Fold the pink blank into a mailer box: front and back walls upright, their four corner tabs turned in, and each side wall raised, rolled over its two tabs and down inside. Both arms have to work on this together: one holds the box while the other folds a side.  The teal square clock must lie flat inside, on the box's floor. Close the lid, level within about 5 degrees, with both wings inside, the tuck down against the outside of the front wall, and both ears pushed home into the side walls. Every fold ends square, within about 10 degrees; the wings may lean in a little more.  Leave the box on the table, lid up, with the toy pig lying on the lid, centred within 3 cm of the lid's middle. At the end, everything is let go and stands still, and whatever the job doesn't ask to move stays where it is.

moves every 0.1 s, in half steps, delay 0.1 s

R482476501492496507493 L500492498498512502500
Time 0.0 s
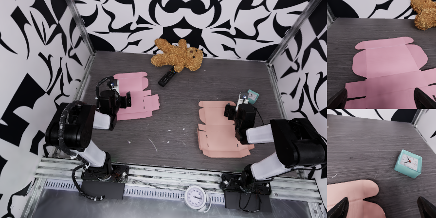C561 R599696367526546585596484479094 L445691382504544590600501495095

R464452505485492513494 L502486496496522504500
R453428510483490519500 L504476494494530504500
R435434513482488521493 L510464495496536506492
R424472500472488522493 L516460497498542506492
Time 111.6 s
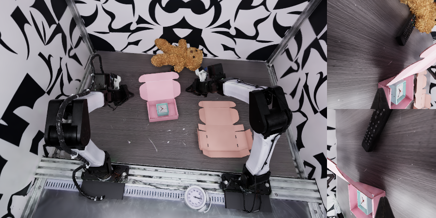C561 R532691386431565532570571507000 L463691378557566549571430512000

hold
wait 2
R483514511502496498500 L511516515498502500500
R466528527 L522532530498504500500
R450528522 L538528529
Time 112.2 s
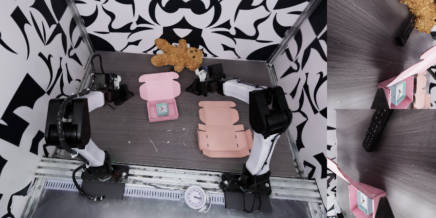C561 R532690387430564533570571508000 L464692379557566549571430511000

R440532507 L554514520
R448520482 L546488505
R462502481 L532478498504494502500
R480492479 L515472487502490502500
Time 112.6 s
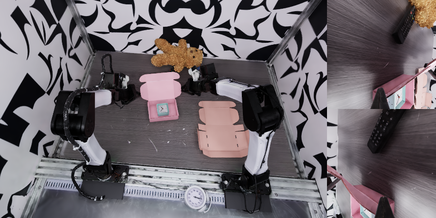C561 R523692388429564530569572511000 L472695381560566545570430508000

R490484475498506498500 L512464479502492502500
R488476469 L518464473500492502500
R479466467 L520474466496492502500
R474470472 L522494468492492505500
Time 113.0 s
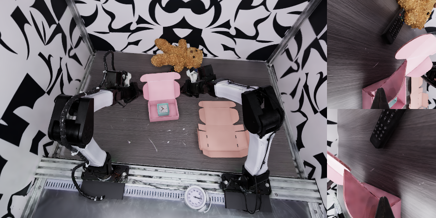C561 R521691384429564530569571510000 L477688380561563548570429505000

R474482478 L518506473490492505500
R483494483498506496500 L508510479490490505500
R487502489498506496500 L505510484492490505500
R487500491498506496500 L503510488494490504500
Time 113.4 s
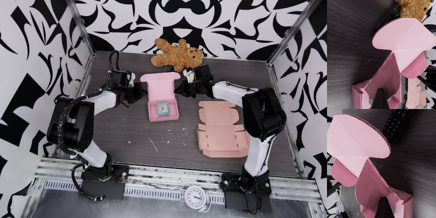C561 R516688382429564530569572511000 L481687378561564547570429506000

R491500493500506498500 L499508488494492504500
R492498495 L497506490496492502500
R494498496 L495506490496492502500
R502498498 L489504489496492502500
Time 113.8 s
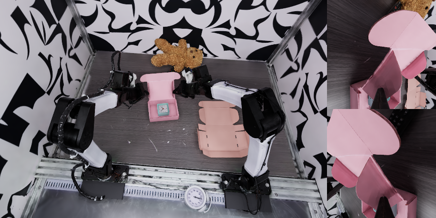C561 R515688381429564530569572510000 L483687377560565547570429507000

R510496495 L483504487496494504500
R510496495 L483504487498494504500
R510496495 L485504487498494504500
R506494496 L487504487498494504500
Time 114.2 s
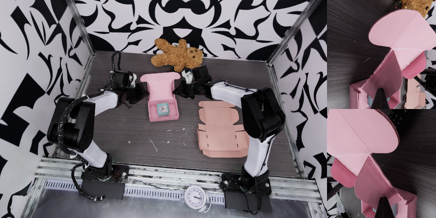C561 R515688381429564530569571510000 L483688377560565547570429508000

R504494496 L487504487498494504500
R504494500 L487504487498494504500
R502496502 L487504487498494504500
L489502491498496502500
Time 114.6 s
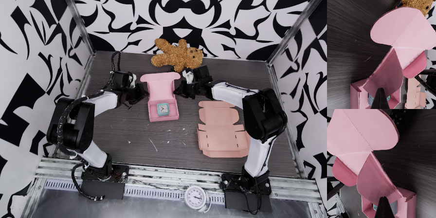C561 R515687380430564531570571510000 L482688377559565547571430508000

L492504495
L494506496
L496506496
L496502498
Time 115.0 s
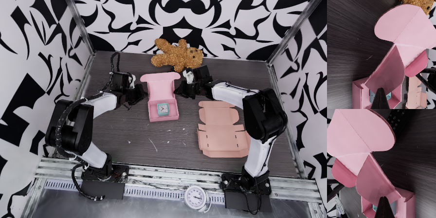C561 R516687380431565532570571509000 L482688376559566548571430509000

hold
hold
hold
hold
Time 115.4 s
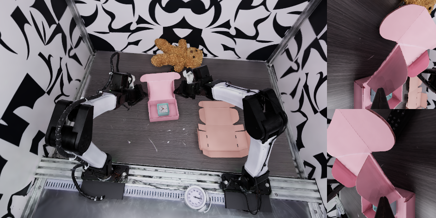C561 R516687380431565532570571509000 L481688376558566548571430510000

hold
R506504504 L495486492510492495500
R515506507 L489474483519484491500
R515514513 L500462478519486491500
R513520517 L519450489517490493500
R509522517 L553456510516494495500
